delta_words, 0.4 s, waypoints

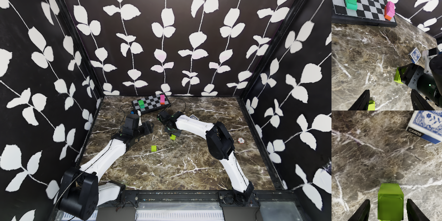R 71 838 522, 13 91 39, 93 3 -38, 51. L -90 719 472, 39 62 69, 84 -54 1, 59. Camera 884, 1 77 64, 100 -2 0

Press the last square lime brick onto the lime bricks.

R right 5 up 19 near 1 tipright 1 open 1 L right 11 down 36 near 34 ccw 5 tipleft 14 open 1
